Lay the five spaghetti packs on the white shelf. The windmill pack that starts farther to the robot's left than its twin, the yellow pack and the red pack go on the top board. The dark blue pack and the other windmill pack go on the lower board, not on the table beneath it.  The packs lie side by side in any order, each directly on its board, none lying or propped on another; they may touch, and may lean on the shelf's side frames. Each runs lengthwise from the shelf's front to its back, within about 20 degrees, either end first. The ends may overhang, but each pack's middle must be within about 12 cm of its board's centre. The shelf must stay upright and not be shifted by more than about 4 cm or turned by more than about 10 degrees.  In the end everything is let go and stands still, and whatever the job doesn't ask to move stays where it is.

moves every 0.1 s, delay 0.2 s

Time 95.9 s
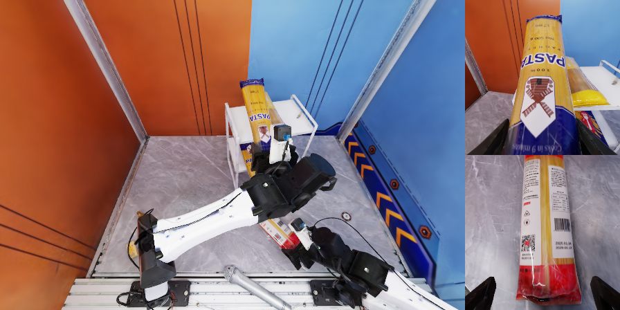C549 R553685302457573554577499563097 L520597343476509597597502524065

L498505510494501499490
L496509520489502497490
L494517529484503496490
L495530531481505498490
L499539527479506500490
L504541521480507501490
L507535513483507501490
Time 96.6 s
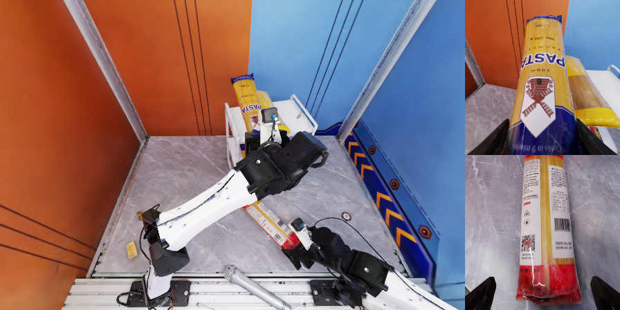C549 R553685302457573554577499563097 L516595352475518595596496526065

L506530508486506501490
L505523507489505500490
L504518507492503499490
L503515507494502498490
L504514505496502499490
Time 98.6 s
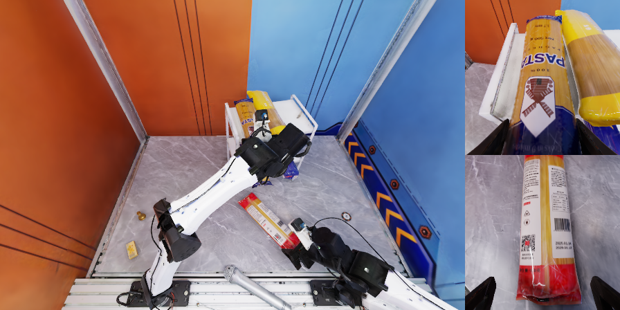C549 R553685302457573554577499563097 L516613361482544588598501520065

hold
L498499499500498500490
L497500499500496500490
L497500499500496501490
L498500499500497501490
L497502499500498503490
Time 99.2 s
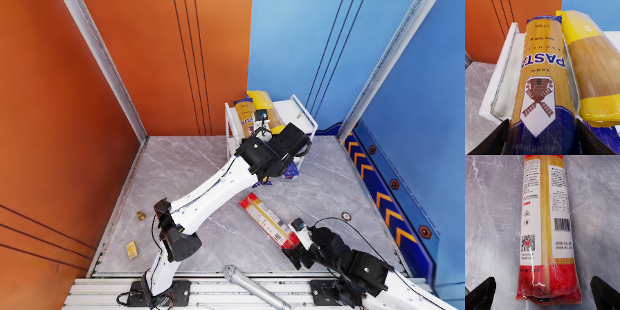C549 R553685302457573554577499563097 L516612361482544588598499521065

L497501499500498503490
L497500499500498503490
L498500500500499503490
L498500500
L498499499
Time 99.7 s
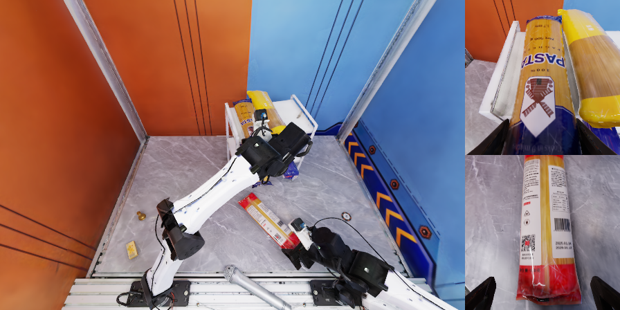C549 R553685302457573554577499563097 L516613361481545587598499522065

L498499500
hold
hold
hold
hold
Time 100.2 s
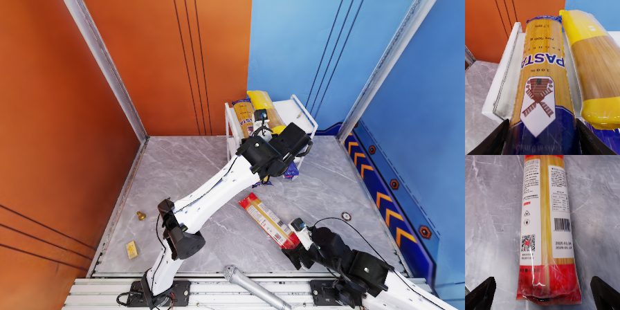C549 R553685302457573554577499563097 L515613361479544587597501523065

hold
L500500499500500500514
L500500499500500500513
L500500499500500500511
L502506498497502500500
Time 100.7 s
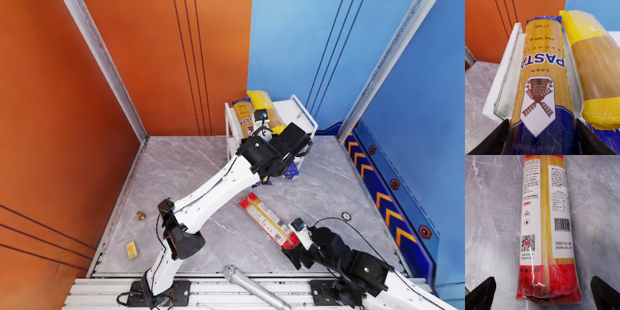C549 R553685302457573554577499563097 L515612361479544587597501523065

L503510497494504500500
L504511496494504500500
L504511496494504500500
L503511497494504500500
L504502489498503501500
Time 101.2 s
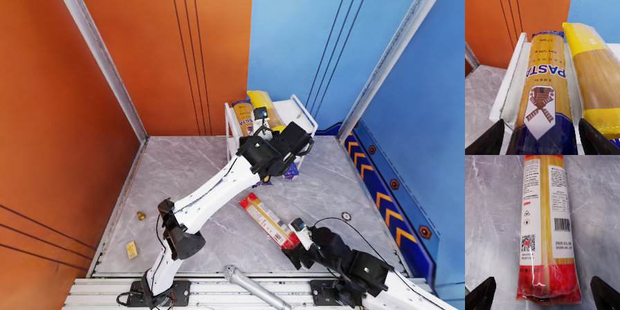C549 R553685302457573554577499563097 L514610361476539589597499526076

L506492481503502502500
L507480473508501502500
L507471466511500503500
L503474474511498502500
L494477480510496502500
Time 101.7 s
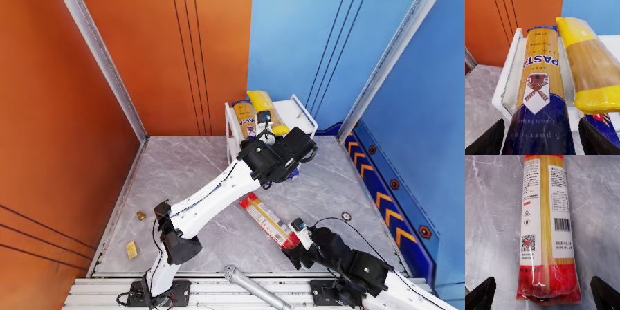C549 R553685302457573554577499563097 L517608355481540590598501521076

L488479483509496502500
L473483484506497501500
L463486484503499500500
L472488490
L473490493501501497500
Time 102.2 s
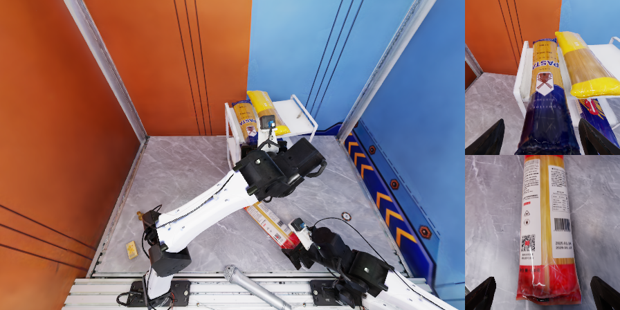C549 R553685302457573554577499563097 L513602346480533592598503520076

L472500497499502498500
L469510498496503501500
L466509498495503500500
L466508497496504498500
L468512498495505498500
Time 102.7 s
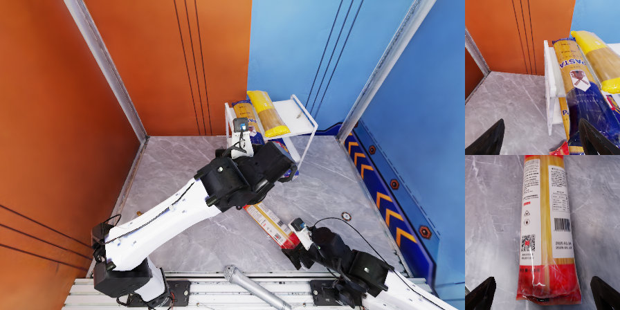C549 R553685302457573554577499563097 L498600341482534592598502518076

L469516498495505499500
L471516499495506499500
L473517499495506499500
R497502505 L473518499495506499500
R494505509 L473518498495506499500
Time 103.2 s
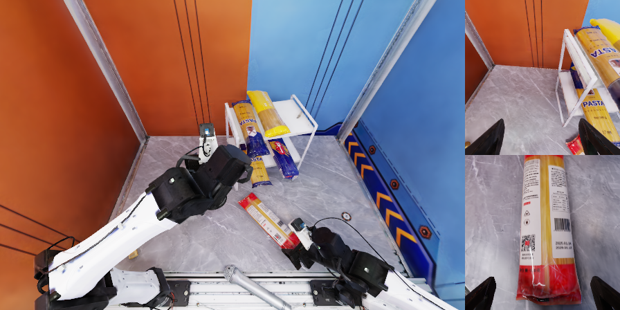C549 R553685302457573554577499563097 L480604338486541590599501515076

R492506512 L475518498495506500500
R489505516503499503500 L475518498496507500500
R487504519505499505500 L475519498496507500500
R485504520506499505500 L475520498496507500500
R484504518506498505500 L476518498497507500500
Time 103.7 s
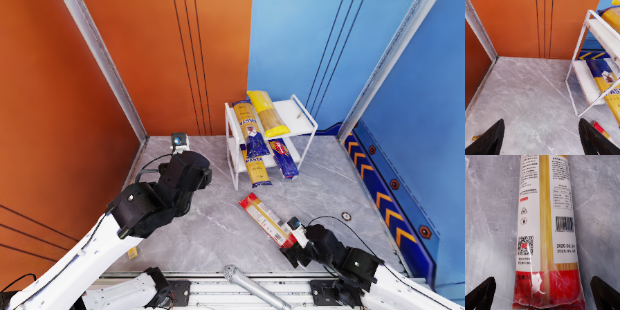C549 R552689303459576551577499564097 L463611335489547587599501512076

R484502518506499505500 L479518499497508500500
R486501517506499506500 L482517500498508500500
R489497514506500506500 L494510503499508500500
R491497512505500505500 L498507504499508500500
R492497511505499505500 L498506505499507499500
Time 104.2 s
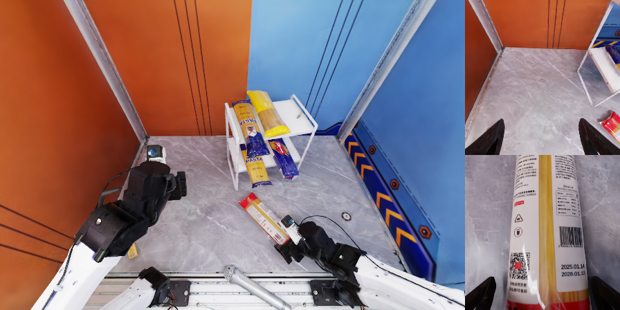C549 R549695307459576551577498564097 L448619330490552585599502510076

R494500509504499504500 L494507505499505499500
R495501508504500503500 L495506505500505499500
R495499507504500503500 L499503505501505500500
R495498507504500503500 L499503506501505500500
R497498506503500503500 L499502507501504500500
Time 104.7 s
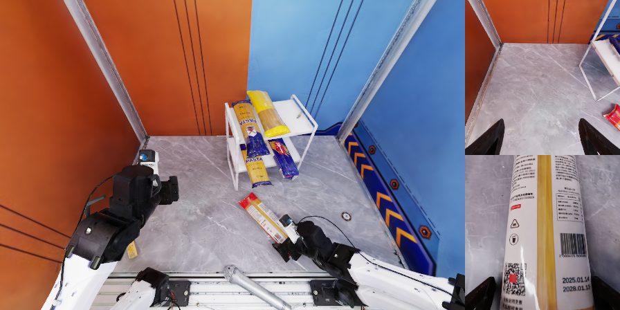C549 R548697309457574552577499564097 L444622329494554584600501507076

R497500505503500502500 L497501508500503500500
R497501505 L498501508501503500500
R498501504 L499501508501504500500
R499499504 L501500507501503499500
R500499502 L503498508501503499500
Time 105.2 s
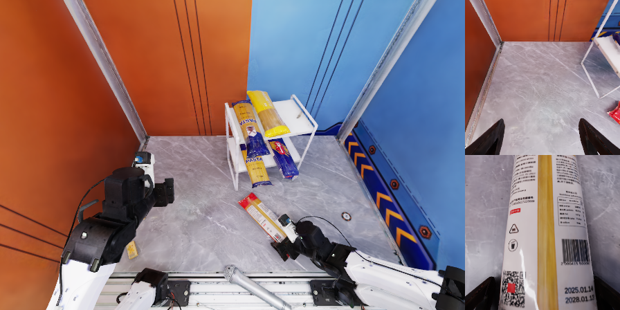C549 R547698310456573553576499565097 L441624328495555583600502505076

L504498508502503499500
L503497508
L502497508
L502497508
L501498506
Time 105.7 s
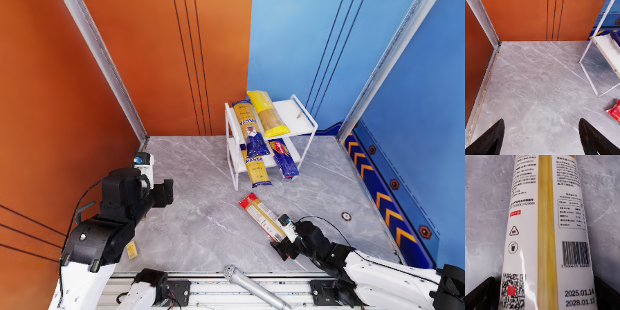C549 R546698311456572554576499565097 L441624328497555584600501503076

L500500504
L500502503
L500502501
hold
hold
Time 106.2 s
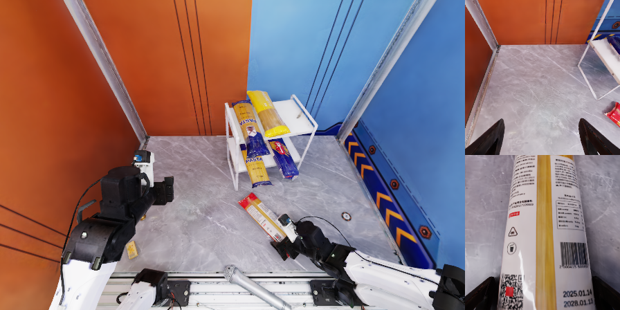C549 R547698311456571554576498564097 L441623330498553585600500502076

hold
R499500500500500500460
R499500500500500500460
R499500500499500500460
R499500500499500500460
R499500500499500500460
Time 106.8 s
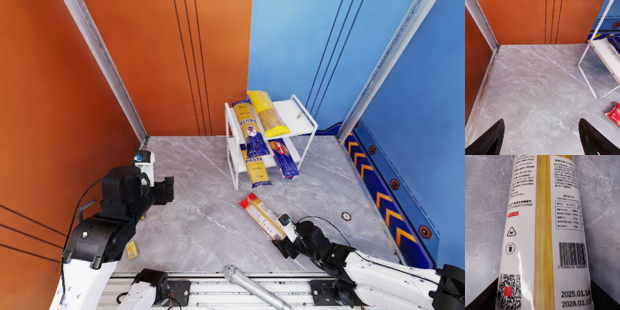C549 R547698311456571554576498565078 L441623330498553585600500502076

R499500500499500500460
hold
hold
hold
hold
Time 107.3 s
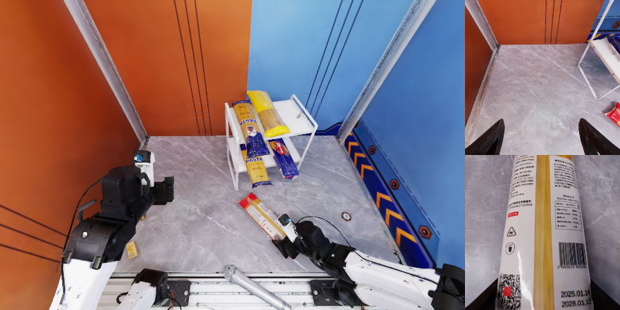C549 R546698311456571554576498565078 L441623330498553585600500502076

R496492504503500503490
R491483509506500506490
R485471516510500510490
R479459522514500514490
R479449521515500515490
R480439520517500516490
R482427513516499515490
R482431516516500515490
R485429511515499513490
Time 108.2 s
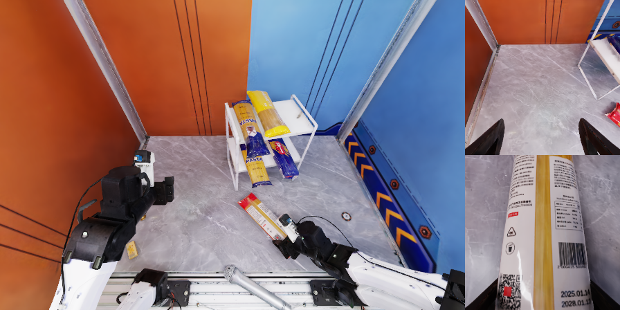C549 R546696311455571554576499565078 L441623330498553585600500502076

R490434500512497510490
R494432490509496507490
R497428484508495506490
R500428480507494505490
R506428476506494504490
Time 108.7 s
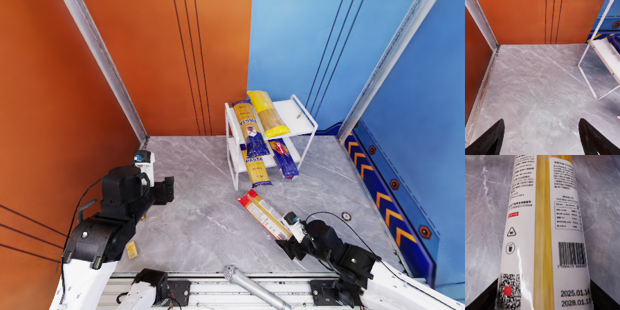C549 R546681306450568554573499568078 L441623330498553585600500502076

R511429473505495503490
R515426475505497502490
R517423478505499503490
R518419490506504505490
R518417499507508507490
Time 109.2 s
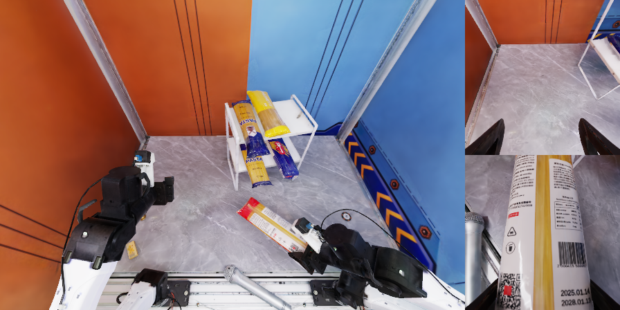C549 R551661292448573544563499577078 L441623330498553585600500502076

R517418514508515508490
R516420523510519509490
R517426532512523511490
R520431538514526512490
R521435541517526513490
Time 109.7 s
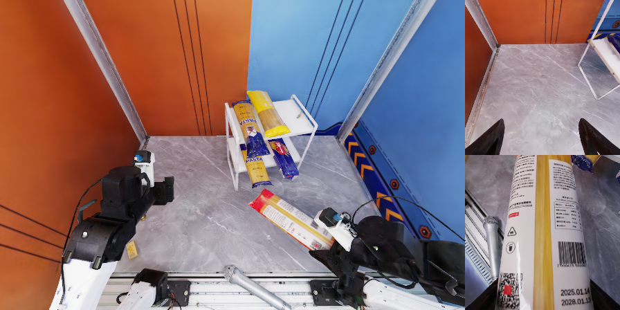C549 R558637289453575546569499572078 L441623330498553585600500502076

R519436540520524513490
R515433539523520514490
R513427540527518514490
R507435533525512513490
R503426537530510513490
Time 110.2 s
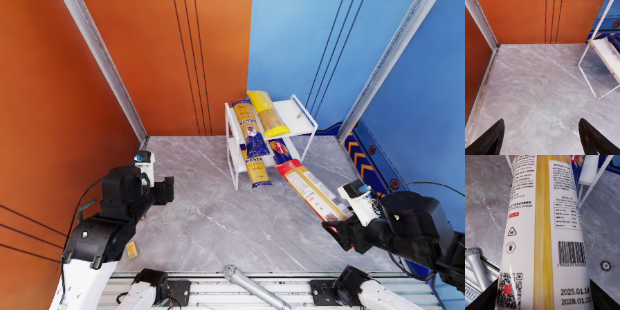C549 R568624299468572562588499547078 L441623330498553585600500502076

R502417542534510514490
R500422538533507513490
R498430530531505511490
R496431532530504510490
R496428540530505510490
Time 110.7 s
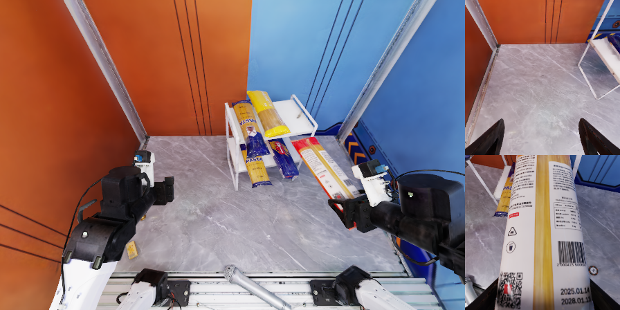C549 R572614309478564574596499530078 L441623330498553585600500502076

R497429536531505510490
R497433530530504509490
R495439534528503508490
R495441540527505507490
R494442545526505507490
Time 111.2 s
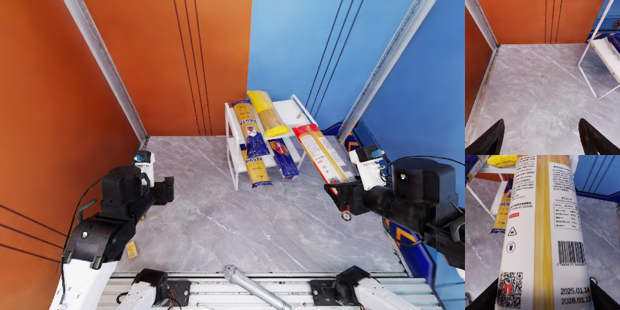C549 R571610317479560577596499527077 L441623330498553585600500502076

R494441545526505507490
R496440542526505507490
R497437535527504508490
R498434531528503508490
R498434526528503508490
